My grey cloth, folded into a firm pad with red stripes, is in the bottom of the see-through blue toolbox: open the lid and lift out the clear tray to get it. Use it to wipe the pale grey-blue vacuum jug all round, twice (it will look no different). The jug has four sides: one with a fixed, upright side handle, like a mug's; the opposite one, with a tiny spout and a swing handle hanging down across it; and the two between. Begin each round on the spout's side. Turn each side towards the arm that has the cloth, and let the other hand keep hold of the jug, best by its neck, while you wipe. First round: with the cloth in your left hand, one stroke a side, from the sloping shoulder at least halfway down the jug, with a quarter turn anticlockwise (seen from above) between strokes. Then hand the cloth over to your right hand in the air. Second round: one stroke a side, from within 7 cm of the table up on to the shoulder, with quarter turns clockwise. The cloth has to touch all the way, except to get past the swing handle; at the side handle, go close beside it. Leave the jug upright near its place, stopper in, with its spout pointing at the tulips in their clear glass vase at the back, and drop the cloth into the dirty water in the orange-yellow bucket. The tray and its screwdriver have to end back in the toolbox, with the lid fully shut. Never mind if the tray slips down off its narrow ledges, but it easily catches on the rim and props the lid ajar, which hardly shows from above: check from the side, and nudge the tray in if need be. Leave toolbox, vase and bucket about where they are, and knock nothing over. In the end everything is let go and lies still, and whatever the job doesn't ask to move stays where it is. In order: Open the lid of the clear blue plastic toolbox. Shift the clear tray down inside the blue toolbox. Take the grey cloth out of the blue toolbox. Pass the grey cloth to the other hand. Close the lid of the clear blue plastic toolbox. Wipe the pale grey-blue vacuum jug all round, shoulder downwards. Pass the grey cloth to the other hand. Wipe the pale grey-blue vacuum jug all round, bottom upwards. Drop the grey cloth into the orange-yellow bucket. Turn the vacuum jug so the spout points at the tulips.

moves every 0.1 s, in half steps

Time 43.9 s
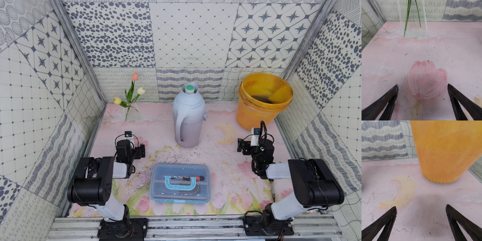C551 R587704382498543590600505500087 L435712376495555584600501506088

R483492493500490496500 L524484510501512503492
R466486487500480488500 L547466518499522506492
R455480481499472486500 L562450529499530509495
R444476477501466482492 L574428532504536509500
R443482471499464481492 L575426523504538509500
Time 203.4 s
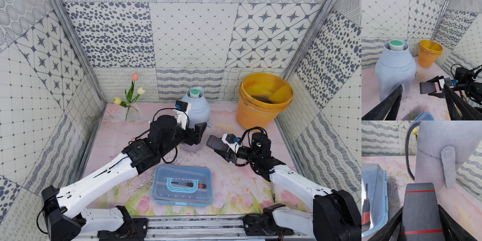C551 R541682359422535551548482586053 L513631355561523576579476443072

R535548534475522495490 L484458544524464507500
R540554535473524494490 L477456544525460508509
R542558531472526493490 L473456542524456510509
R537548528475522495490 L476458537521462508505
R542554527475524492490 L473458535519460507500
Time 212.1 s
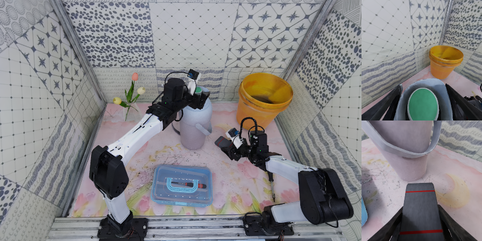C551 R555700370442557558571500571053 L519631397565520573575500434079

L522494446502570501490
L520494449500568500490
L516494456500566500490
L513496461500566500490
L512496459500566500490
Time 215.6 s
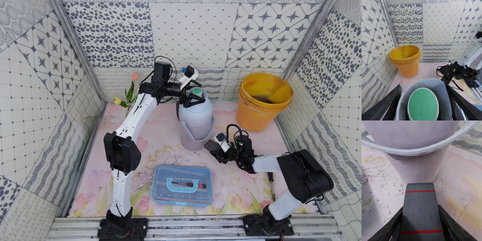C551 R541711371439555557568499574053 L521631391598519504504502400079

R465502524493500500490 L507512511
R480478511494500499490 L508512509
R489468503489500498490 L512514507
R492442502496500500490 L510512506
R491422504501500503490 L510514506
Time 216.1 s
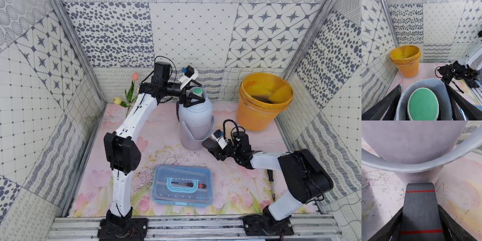C551 R539707373440558555568501574053 L521631391598519504504502400079

R492430502505498503490 L510514506
R494446503507498504490 L510512506
R507472488502496504490 L510512503
R520492474 L510512503
R537502452495496501490 L509512505
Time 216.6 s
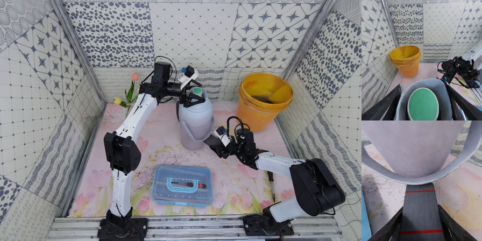C551 R541699371438554557568499574053 L522631391598519504504502400079

R552514435488496497490 L509512505
R535512448488496497490 L507512504
R519480463488496497490 L506512506
R509456473488496497490 L504512505
R503458479488498497490 L504512505
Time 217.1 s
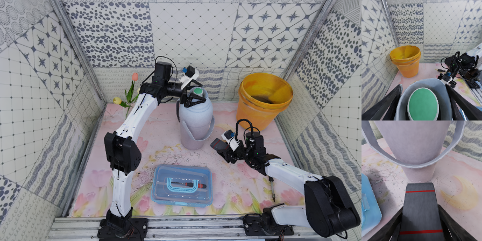C551 R548695364440557556569501573053 L522631392598519505505501400079

R488442505495498497490 L502510504
R479446520496500495490 L502510504
R480458523494500494490 L502510504
R466476531495500497490 L502510504
R456502537492502498490 L503510502
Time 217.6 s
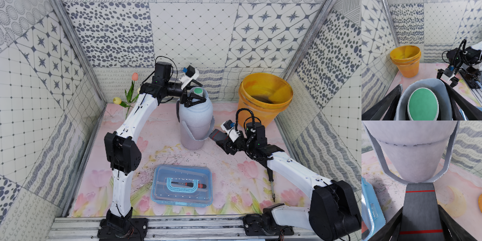C551 R545684369440556557568498573053 L522631392598519505505501400079

R457510526483500493490 L502510501
R465500517479500488490 L502510501
R486462504477502484490 L502510501
R500444488473502479490 L502510501
R503430483474500480490 L502510501
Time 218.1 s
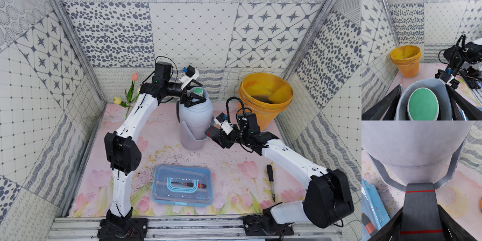C551 R540680372444565551568501573053 L522631392598519505505501400079

R502426480476500481490 L502508501
R500440479478498482490 L502510501
R498442483480498483490 L502508501
R495442488480498483490 L502508501
R494448490483498485490 L502508501
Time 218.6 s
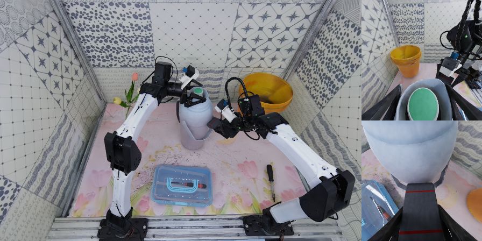C551 R541661371450574546569502572053 L522631392598519506505501400079

R489442496486496487490 L502508501
R483436502488496489490 L503508499
R485450503488498489490 L503508499
R475452511494496494490 L500510500
R465446521500496500490 L500510500
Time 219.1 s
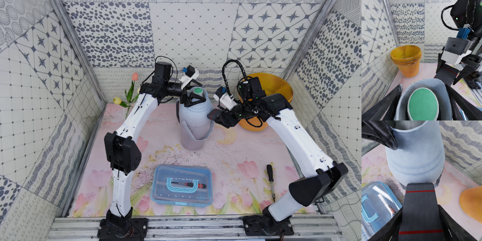C551 R539647373453577543569500573053 L522631392598519506506501400079

R466454522502496501490 L500510500
R484472507502496501490 L499508502
R500490493502496501490 L498508503
R516508477499496502490 L499508502
R525512468 L499508502
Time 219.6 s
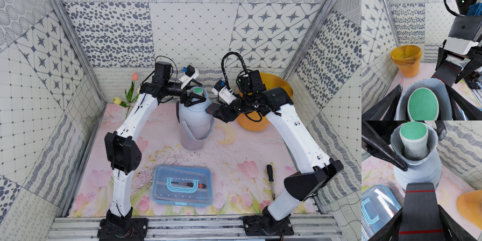C551 R538643374452576544568499574053 L522631393598519506506500400079

R526508467502498504490 L497508501
R520496474506498506490 L497508501
R511496481506496506490 L497508501
R508498486504496505490 L497508501
R506502490502496504490 L497508501
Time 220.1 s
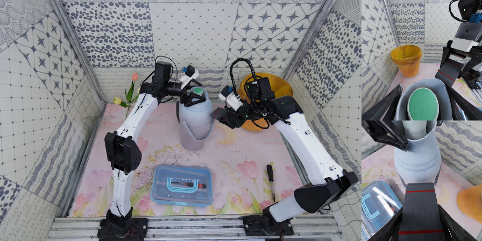C551 R543644369452574546568499573053 L522631393598519506506500400079

R507504488 L497508501
R508502486 L497508501
R508500486502496504490 L497508501
R502498489 L497508501
R497496494 L497508501
